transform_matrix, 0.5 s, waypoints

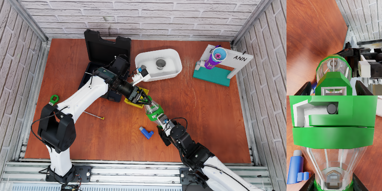R 223 -126 82, 63 44 -65, 62 -78 7, 44. L 315 -43 164, -32 -82 -47, -48 -29 83, 66. Camera 67 -30 911, 34 0 -94, 2 -100 1
right matrix: 0.474 0.620 0.626 0.223 0.446 -0.782 0.436 -0.126 0.759 0.073 -0.647 0.082; gripper: 0.044
left matrix: 0.818 -0.479 -0.320 0.315 -0.489 -0.285 -0.824 -0.043 0.303 0.830 -0.467 0.164; gripper: 0.066

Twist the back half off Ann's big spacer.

right matrix: 0.475 0.624 0.621 0.223 0.450 -0.778 0.438 -0.126 0.756 0.072 -0.650 0.082; gripper: 0.000
left matrix: 0.813 -0.489 -0.317 0.315 -0.495 -0.294 -0.818 -0.043 0.307 0.822 -0.481 0.163; gripper: 0.024
